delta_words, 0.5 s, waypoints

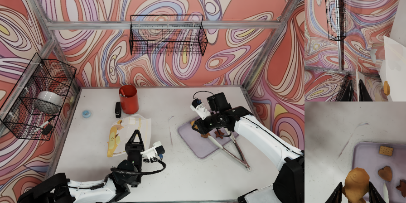R 206 722 445, -38 86 34, 80 12 59, 41. L -68 651 369, 3 -11 99, 5 99 11, 11. Camera 890, -1 77 64, 100 1 0

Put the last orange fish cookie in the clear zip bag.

R left 57 up 43 near 32 tipaway 4 ccw 27 tipleft 5 close 41 L right 0 tipaway 0 close 11
